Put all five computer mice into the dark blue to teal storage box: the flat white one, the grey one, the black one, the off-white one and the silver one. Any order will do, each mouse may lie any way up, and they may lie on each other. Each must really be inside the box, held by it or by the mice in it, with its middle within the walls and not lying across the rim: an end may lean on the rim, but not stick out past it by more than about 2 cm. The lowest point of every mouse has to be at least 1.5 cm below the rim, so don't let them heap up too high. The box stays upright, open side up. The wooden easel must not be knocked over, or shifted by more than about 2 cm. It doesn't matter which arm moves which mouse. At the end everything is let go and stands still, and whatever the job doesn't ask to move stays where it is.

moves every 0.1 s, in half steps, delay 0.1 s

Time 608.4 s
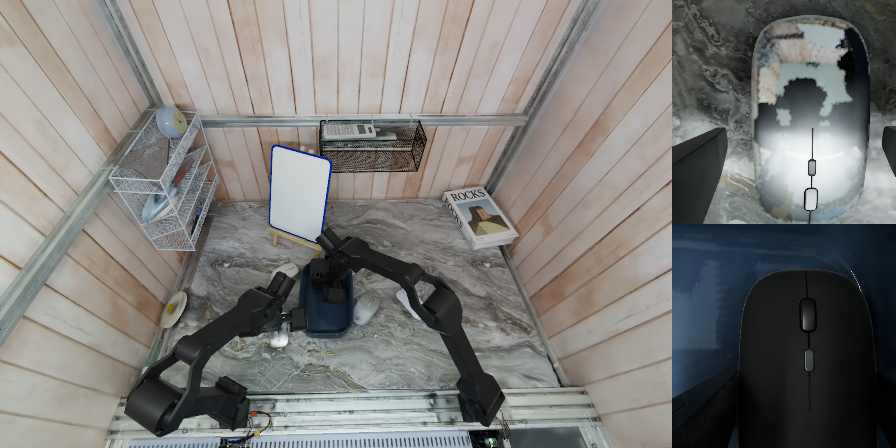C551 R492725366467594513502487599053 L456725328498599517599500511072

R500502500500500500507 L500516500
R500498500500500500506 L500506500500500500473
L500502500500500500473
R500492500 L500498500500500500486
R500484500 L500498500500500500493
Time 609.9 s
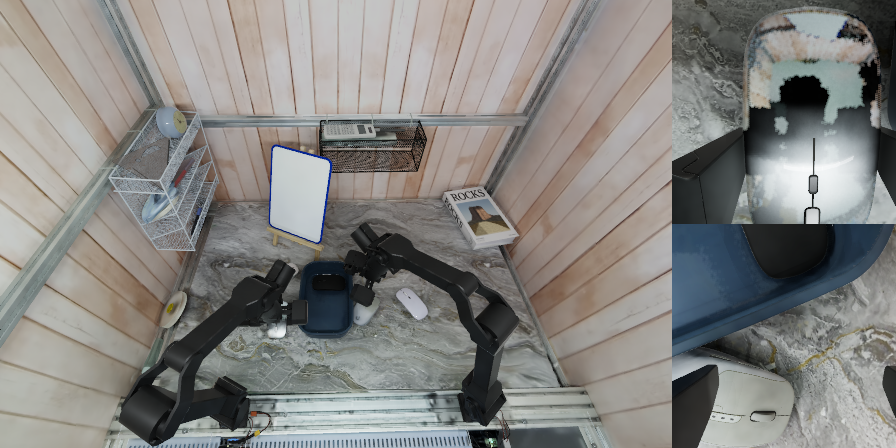C551 R523709357481597517544493590075 L459711329500599517600500499052

R634514461488554496505 L557486533501574502500
R633514460487552499500 L559494533501578502500
R622512465488548500500 L560498535502578503490
R610512468488544500500 L560498535502578503490
R571508478493528500500 L559498533502578503504
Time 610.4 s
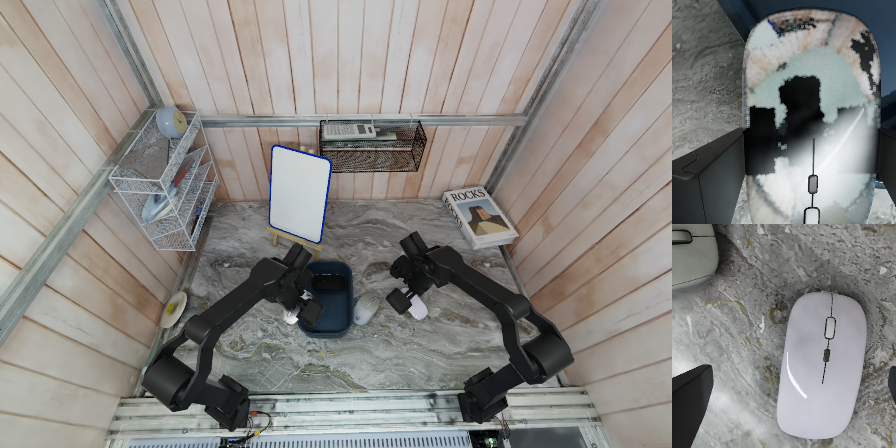C551 R556711347490598515578498562079 L473708338510599513579500439052

R537502488497514499500 L559498533501578502500
R511502495 L559498533501578502500
R503500498 L558498532501580502500
L552498529502570503490
L547498525501562502490
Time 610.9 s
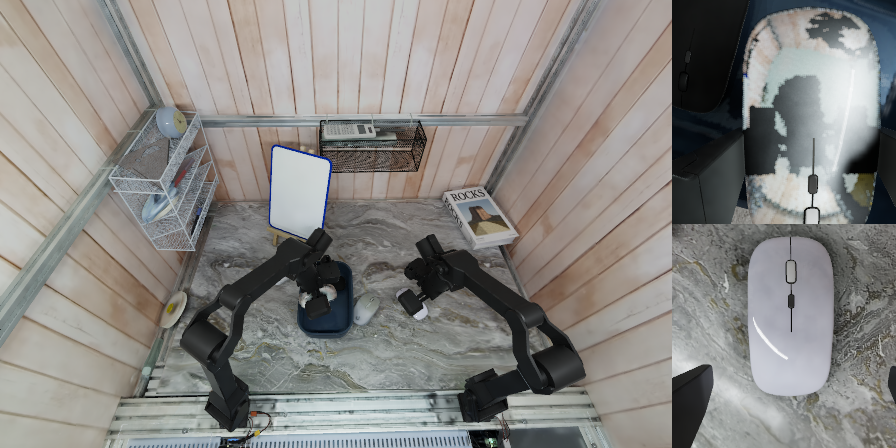C551 R563711345492599513584500554080 L487708346517599504523500403052

L530498517500538500504
L514500507500520500500
L505500504
hold
L500500500500500500490
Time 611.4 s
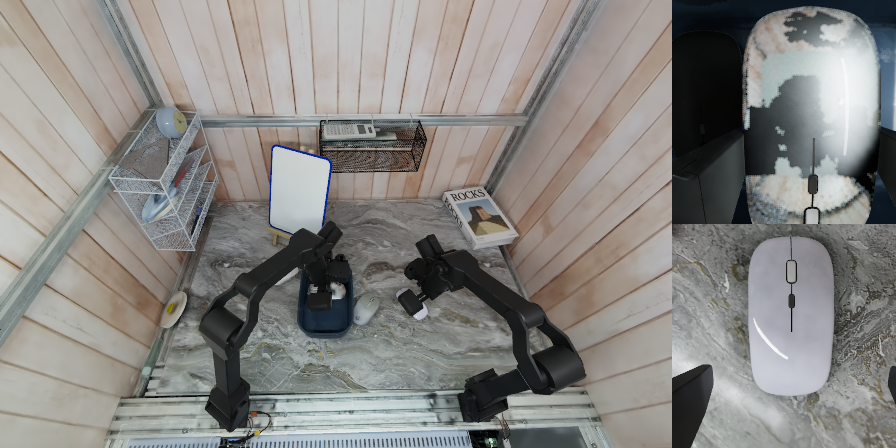C551 R563711345492599513584499554080 L493708349517598499499500400052

hold
L499498498500500500504
R499506503 L500506500
R498512504 L500516500
R494538509 L498544501
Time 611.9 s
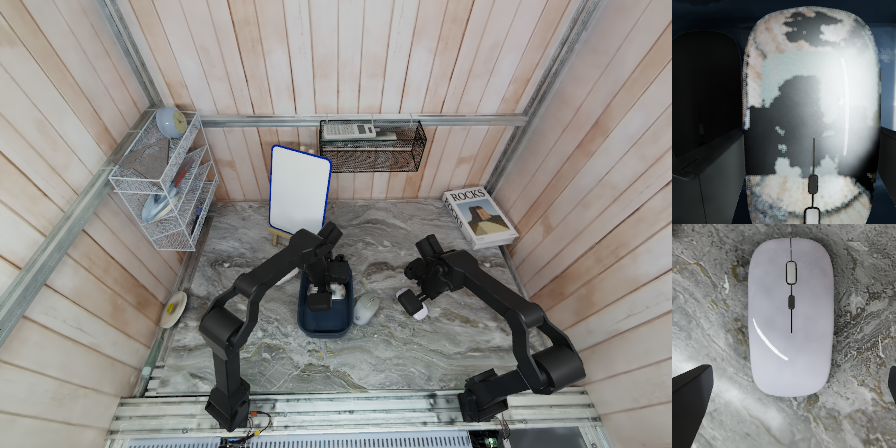C551 R563711345492599514584499554080 L493708349517598499499500400052

R490558514 L499566503500500500490
R487568518 L498580501
R487568518500498500500 L498578504500500500504
R491548513 L498554501500500500508
R495524508 L500530500
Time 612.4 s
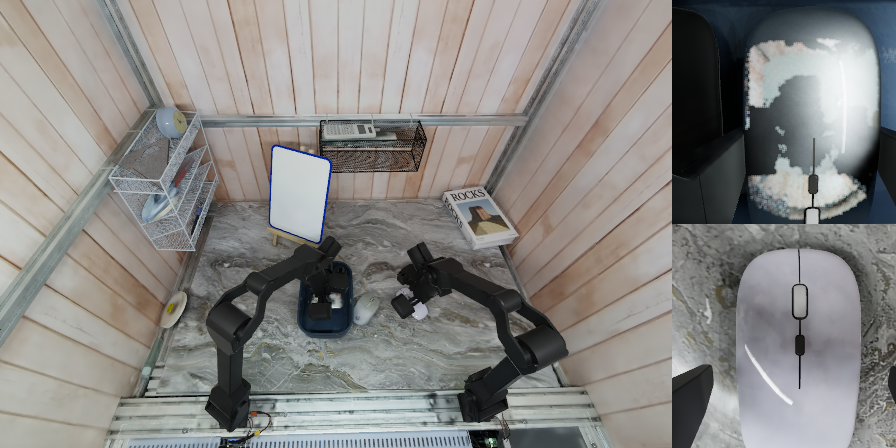C551 R560725348492599514584500555080 L492723349517599499499499400052

R499508503500500500466 L501510502500500500514
R500504500498500501466 L500502500500500500506
R501502497498500501480 L500498500500500500505
R502500499500500500494
R502502499500500500494 L500492500
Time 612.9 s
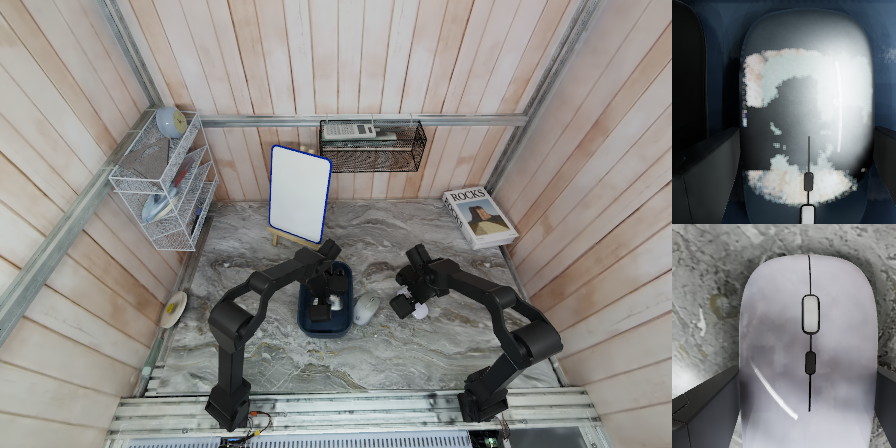C551 R559727349491599513584500555052 L492727349517599499499499400062

R501502497499500498494 L500484500
R499492498500500500504 L500452500
R502486499 L496424500
R485456495500494500500 L473416513502490499500
R470430493501488502500 L450422525501480502500
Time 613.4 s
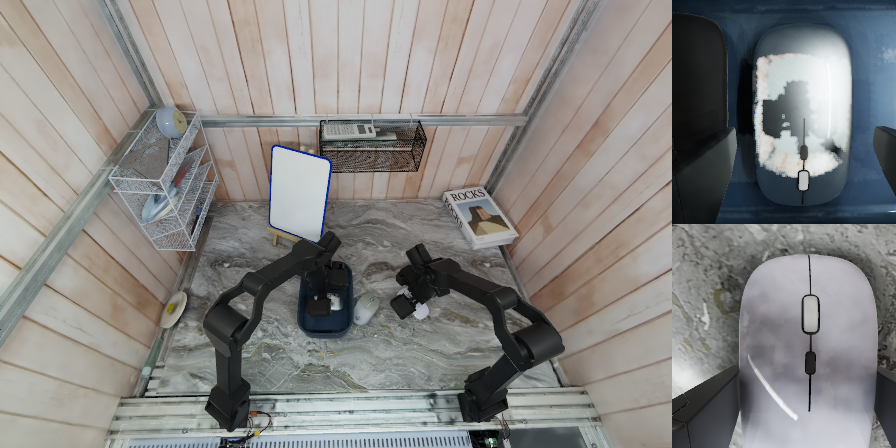C551 R559725349491599513583500555052 L491716350517599499500499400064

R430414483499472506500 L414452548500466500505
R398414470496458505500 L390476561500456500505
R372434468496450505500 L374498571500450500509
R370462467495448503500 L374504571500450500506
R369484465495446503500 L385510564500454500509
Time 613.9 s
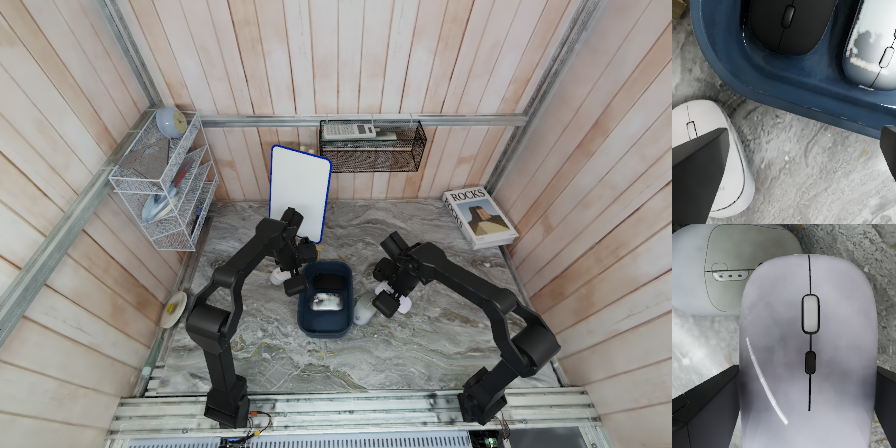C551 R537708344485599507563504578052 L467708363516599505532500405072

R366492465493444504500 L393514559500456500506
R366496465493446504500 L432510539502472499500
R367496466494446502500 L462508522500484500500
R380496468494450502500 L490504506
R392496472495456503500
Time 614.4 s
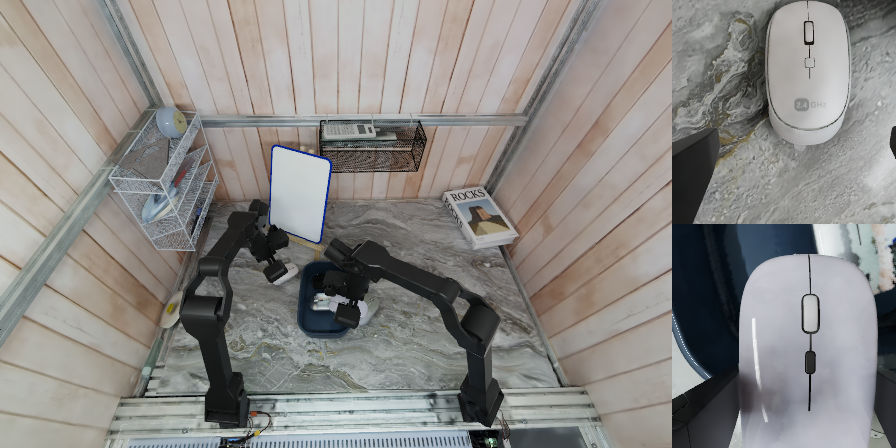C551 R507707336482598494525511596052 L449711373514599509556500417080

R432498482498472501500
R461498492500484500500
R486498497
hold
hold
